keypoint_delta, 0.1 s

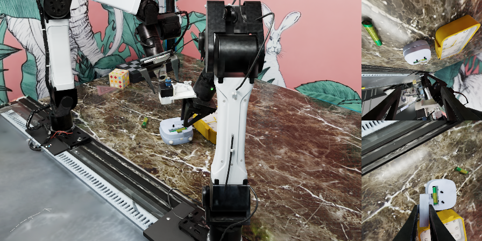R 16 485 809, -43 90 2, -25 -14 96, 20. L -44 438 933, 32 75 -57, 95 -26 19, 71. Camera 579, 0 51 86, 100 0 0

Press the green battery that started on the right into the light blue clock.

R493508523500499500499500490 L496492509513490500507483477
